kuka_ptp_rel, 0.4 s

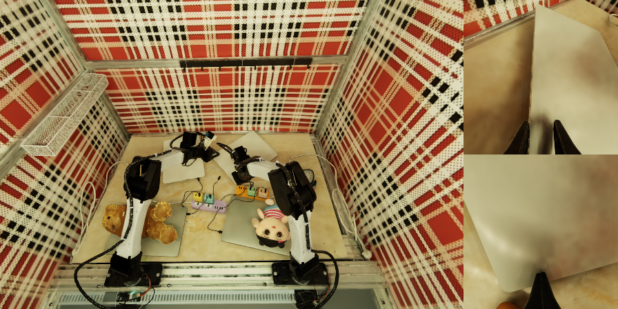R joints 28 118 77 -28 6 -2, 417 -109 25, 37 8 -93, 43 -89 10, 0. L joints -18 140 103 -3 32 11, 559 26 57, 43 -72 -55, -77 -61 20, 25. Camera -130 -71 870, 64 1 -77, -1 -100 -2

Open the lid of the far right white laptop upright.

R: PTP_REL {A1 0.07, A2 0.12, A3 0.03, A4 0.18, A5 0.15, A6 -0.01}
L: PTP_REL {A1 -0.35, A2 -1.02, A3 0.88, A4 -2.53, A5 0.02, A6 0.08}
L: GRIP(22.7)
